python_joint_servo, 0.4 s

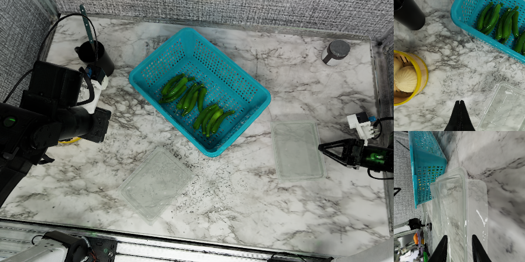R joints -31 122 79 -73 -58 -40, 338 -336 69, 22 85 -48, 5 -50 -87, 28. L joints -11 81 75 -60 0 0, 320 245 192, 40 -7 -92, -19 -98 -1, 0. Camera 148 -3 756, 28 3 -96, 11 -99 0
right.servo_j([-0.535, 2.136, 1.377, -1.274, -1.013, -0.707])
right.gripper.move(0.028)
left.servo_j([-0.189, 1.418, 1.310, -1.052, -0.004, 0.004])
left.gripper.move(0.000)

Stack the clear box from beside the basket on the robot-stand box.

right.servo_j([-0.527, 2.001, 1.481, -1.504, -1.021, -0.636])
right.gripper.move(0.024)
